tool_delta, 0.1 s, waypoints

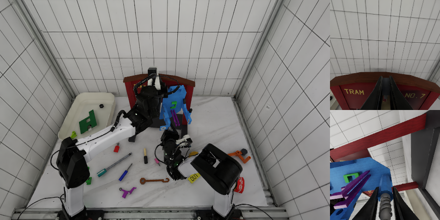R 22 722 499, -1 0 100, -30 95 0, 27. L -33 485 594, 7 -8 99, 99 -7 -8, 13. Camera 880, 0 76 64, 100 0 0

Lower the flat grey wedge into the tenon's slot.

R500500500500500500473 L521504496500501499487
